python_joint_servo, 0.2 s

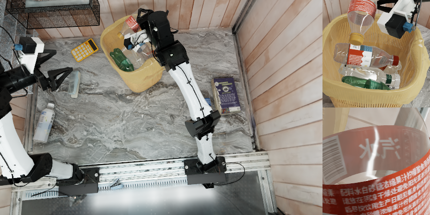R joints 24 121 139 -37 3 -104, 558 -76 393, 88 33 -35, 23 35 91, 58. L joints 1 98 140 -78 49 25, 350 187 488, 56 -73 -39, -78 -62 6, 80. Camera 21 -95 1075, 26 -2 -97, -8 -100 0
right.servo_j([0.412, 2.120, 2.420, -0.650, 0.049, -1.810])
right.gripper.move(0.058)
left.servo_j([0.019, 1.703, 2.441, -1.363, 0.848, 0.431])
left.gripper.move(0.080)

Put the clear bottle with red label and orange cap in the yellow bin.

right.servo_j([0.435, 2.149, 2.363, -0.522, 0.029, -1.891])
right.gripper.move(0.037)
